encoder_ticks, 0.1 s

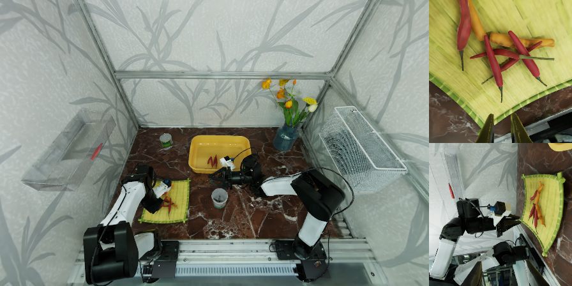R joints 39 103 43 48 -51 82, 250 66 167, -1 99 -13, -2 -13 -99, 43. L joints 9 67 40 -62 -1 43, 160 325 71, 0 1 -100, -57 -82 0, 17. Camera -128 59 868, 64 -1 -76, 0 -100 0
2493,3224,2543,2589,1472,2980,43,2148,2810,2500,1345,2036,2532,17

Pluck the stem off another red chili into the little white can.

2493,3224,2543,2589,1472,2980,44,2149,2815,2486,1363,2036,2532,18
